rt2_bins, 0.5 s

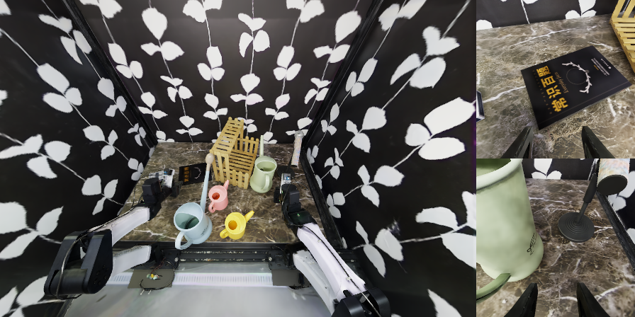R 293 -293 140, 83 -14 -54, -11 -99 8, 42. L 351 282 94, 84 -17 -52, -21 -98 -2, 49. Camera -55 -58 799, 64 -1 -77, 0 -100 1

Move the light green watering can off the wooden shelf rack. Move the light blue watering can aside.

0 107 165 159 139 143 141 138 113 107 138 99 143 87 122
